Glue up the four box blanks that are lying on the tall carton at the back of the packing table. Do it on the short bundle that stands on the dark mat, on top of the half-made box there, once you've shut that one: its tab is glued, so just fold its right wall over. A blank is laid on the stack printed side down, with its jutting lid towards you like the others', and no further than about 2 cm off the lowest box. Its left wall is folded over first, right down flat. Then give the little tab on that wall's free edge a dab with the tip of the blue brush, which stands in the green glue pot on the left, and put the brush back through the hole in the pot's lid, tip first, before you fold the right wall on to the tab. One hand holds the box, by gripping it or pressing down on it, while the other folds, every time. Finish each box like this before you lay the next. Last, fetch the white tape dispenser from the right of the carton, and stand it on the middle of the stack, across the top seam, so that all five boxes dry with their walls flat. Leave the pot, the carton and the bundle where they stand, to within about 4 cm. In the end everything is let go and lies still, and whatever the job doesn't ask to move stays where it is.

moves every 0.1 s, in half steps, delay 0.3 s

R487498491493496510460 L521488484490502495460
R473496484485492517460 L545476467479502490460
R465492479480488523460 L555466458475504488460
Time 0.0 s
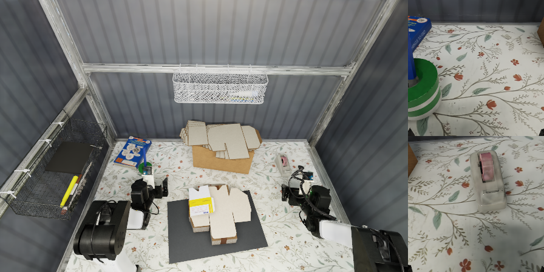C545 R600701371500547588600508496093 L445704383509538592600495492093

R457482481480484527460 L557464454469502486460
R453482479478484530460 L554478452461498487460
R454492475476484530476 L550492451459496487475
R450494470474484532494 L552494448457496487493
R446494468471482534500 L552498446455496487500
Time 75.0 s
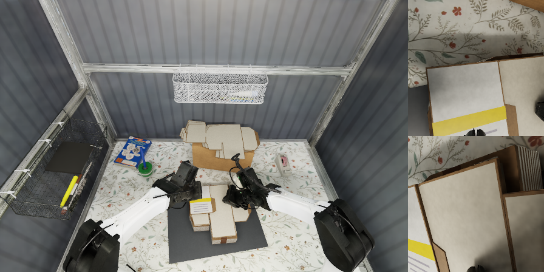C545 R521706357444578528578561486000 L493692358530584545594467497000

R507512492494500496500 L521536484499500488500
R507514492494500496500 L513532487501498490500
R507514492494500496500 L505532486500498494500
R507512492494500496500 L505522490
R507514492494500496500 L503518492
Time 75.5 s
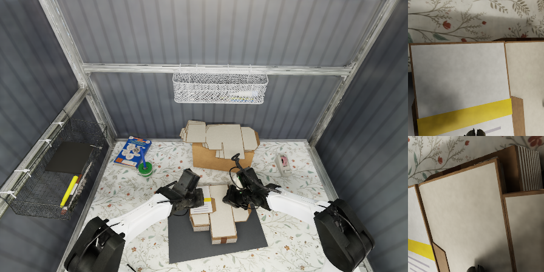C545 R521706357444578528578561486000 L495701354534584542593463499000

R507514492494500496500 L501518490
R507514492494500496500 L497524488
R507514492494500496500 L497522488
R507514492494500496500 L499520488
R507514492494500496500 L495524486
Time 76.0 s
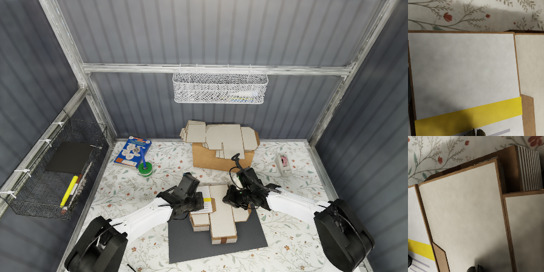C545 R521706357444578528578561486000 L495705353534584542593462500000

R507512492494500496500 L493524483
R507512492494500496500 L491524479
R507512492494500496500 L490524477492500501500
R507514492494500496500 L490524477492500501500
R507514492494500496500 L490524477492500503500
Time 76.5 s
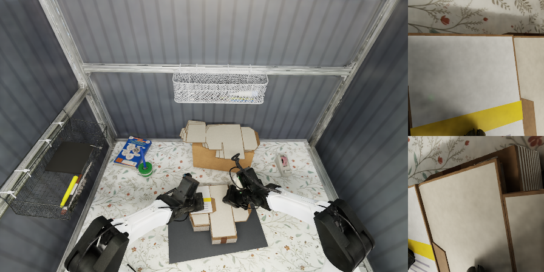C545 R521706357444578528578561486000 L496705354537581546591460498000

R507514492494500496500 L488524475490500503500
R507514492494500496500 L488524477490498503500
R507514492494500496500 L490522477490500503500
R507512492494500496500 L489520479490500505500
R507514492494500496500 L489520479490500505500
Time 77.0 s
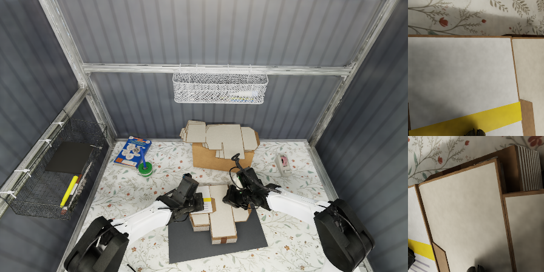C545 R521706357444578528578561486000 L496705354538580547591458498000

R507514492494500496500 L489520479489500507500
R495486512508500505500 L489520481489500507500
R484458531523500512500 L489520481489500507500
R501422518521496518500 L489520481489502507500
R520388505516492523500 L489520481489502507500
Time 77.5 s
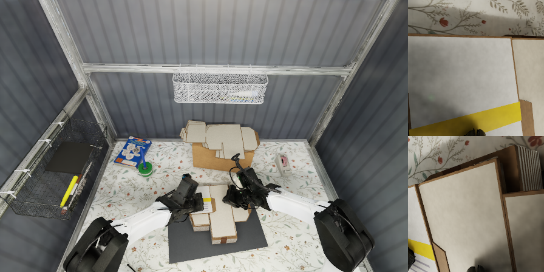C545 R521706357444578528578561486000 L496705354538580547591458499000

R546390503516492525500 L489520481489502507500
R554402506518490529500 L489520481489502507500
R558436498516486527500 L489520481489502507500
R534456500515486521500 L489520481489502507500
R532454502516484521500 L489520481489502507500
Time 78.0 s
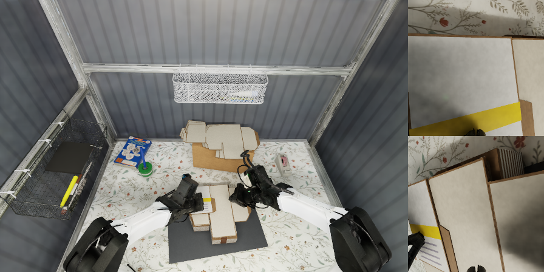C545 R531698355440575529574565485000 L496705354538580547591458499000

R538444507520482524500 L489520481489502507500
R554442506520482526500 L489520481489502507500
R539444511522486522500 L489520481489502507500
R534460506522482524500 L489520481489502507500
R536474503520480526500 L489520481489502507500
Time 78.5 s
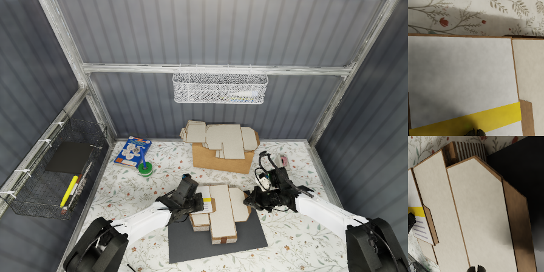C545 R546699351435572524570569483000 L496705354538580547591458499000

R544482505520482526500 L489520481489502507500
R527508512520482526500 L489520481489502507500
R501534516518478525500 L489520481489502507500
R489540519518480523500 L489520481489502507500
R484534531524484522500 L489520481489502507500
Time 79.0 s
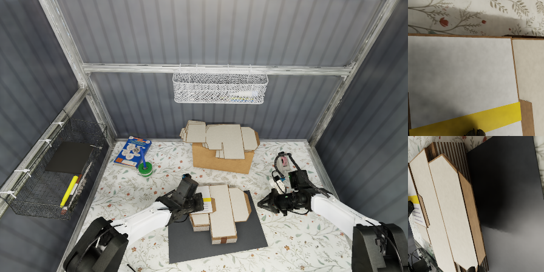C545 R558701348428566521564575484000 L496705354538580547591458499000

R481520541531488520500 L489520481489502507500
R481514545531490520500 L489520481489502507500
R483504545529492518500 L489520481489502507500
R475490544529494516500 L489520481489502507500
R469480544529494514500 L489520481489502507500
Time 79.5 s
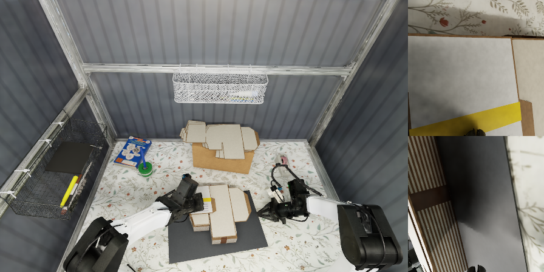C545 R557715344422561512559579484000 L496705354538580547591458499000

R467476542525496512500 L489520481489502507500
R469474538521496512500 L489520481489502507500
R471474536519498511500 L489520481489502507500
R471476534519498511500 L489520481489502507500
R468476532517498509500 L489520481489502507500
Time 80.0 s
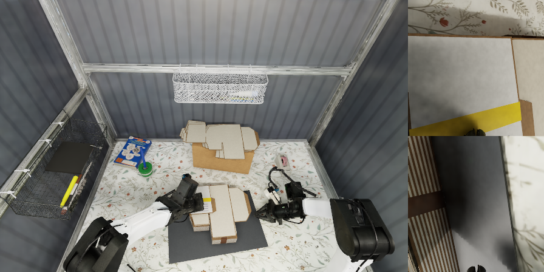C545 R554717346420559513558581489000 L496705354538580547591458499000

R465476534517498509500 L489520481489502507500
R469474536517498509500 L489520481489502507500
R477476536520498507500 L489520481489502507500
R483476535520498507500 L489520481489502507500
R485478535520498507500 L489520481489502507500
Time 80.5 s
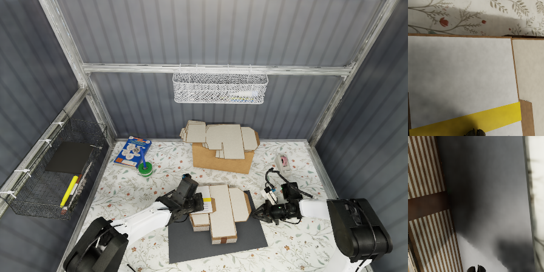C545 R551717345419558513557582489000 L496705354538580547591458499000

R488478533518498507500 L489520481489502507500
R488478533518498507500 L489520481489502507500
R488478533518498507500 L489520481491502507500
R488478531518498507500 L489520481489502507500
R488480527514498507500 L489520481489502507500
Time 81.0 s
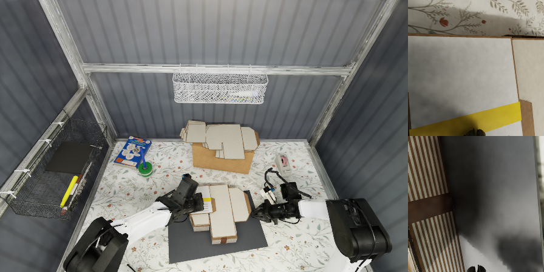C545 R550717346419557514556582489000 L496705354538580547591458499000

R492480524512498505500 L489520481489502507500
R495486516508498505500 L489520481489502507500
R498492506 L489520481489502507500
L489520481489502507500
L489520481489502507500
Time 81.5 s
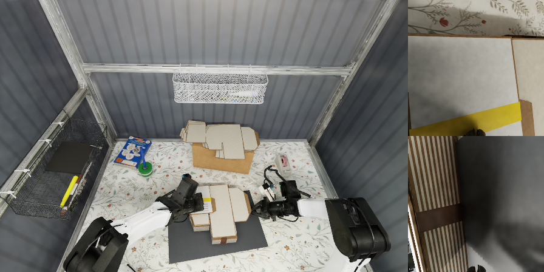C545 R549715350418554517554584496000 L496705354538580547591458499000

L489520481489502507500
L489520481489502507500
L489520481489502507500
L489520481489502507500
L489520481489502507500
L489520481489502507500
L489520481489502507500
R486498499 L489520481489502507500
R470494498 L489520481489502507500
R466472498 L489520481489502507500
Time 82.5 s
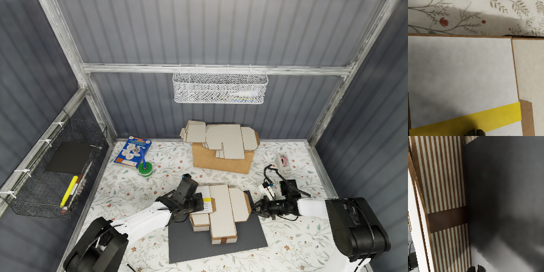C545 R549714350417553517554584496000 L496705354538580547591458499000

R474452502 L489520481489502507500
R485430509502508496500 L489520481489502507500
R487414515504508494500 L489520481489502507500
R473408514501512480500 L489520481489502507500
R463414511496514468500 L489520481489502507500
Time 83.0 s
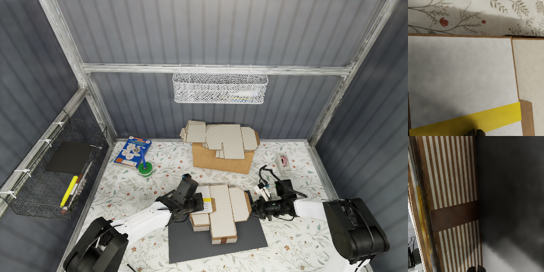C545 R543711348416553513553585495000 L496705354538580547591458499000

R447432506491518457500 L489520481489502507500
R445450506489522453500 L489520481489502507500
R470478504489524461500 L489520481491502507500
R469500510489526461500 L489520481491502507500
R463518517489526461500 L489520481489502507500
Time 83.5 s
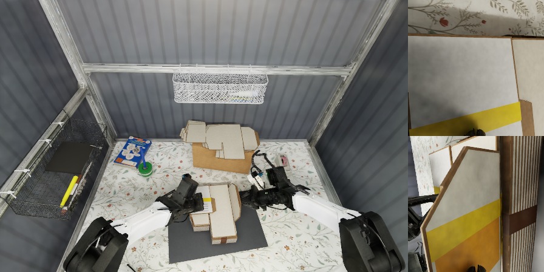C545 R531694350425564515564576497000 L496705354538580547591458499000

R454520525493524463500 L489520481489502507500
R452532525494522466500 L489520481489502507500
R466540526496522466500 L489520481489502507500
R472540526498522470500 L489520481489502507500
R493540518502518478500 L489520481489502507500
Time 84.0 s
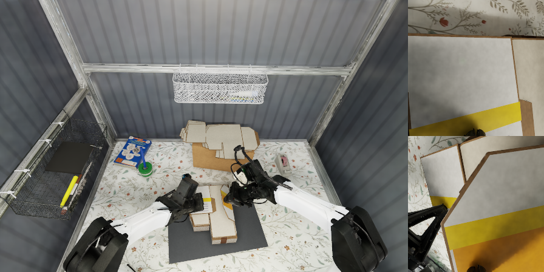C545 R519694351440578514578562488000 L496705354538580547591458499000

R509534509503516486500 L489520481489502507500
R520530507505514490500 L489520481489502507500
R518524507505512492500 L489520481489502507500
R514520507506510494500 L489520481489502507500
R511516509508508497500 L489520481489502507500
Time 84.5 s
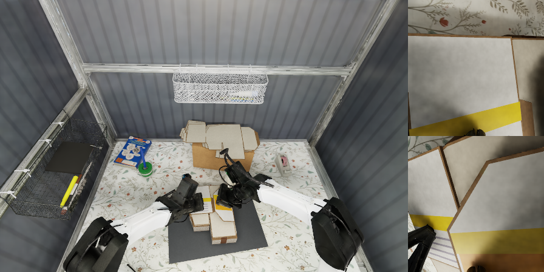C545 R515702351450585514583552482000 L496705354538580547591458499000

R512518505506506496500 L489520481489502507500
R512516505506506496500 L489520481489502507500
R512514507508506499500 L489520481489502507500
R514516505508506497500 L489520481489502507500
R516516503504506494500 L489520481489502507500
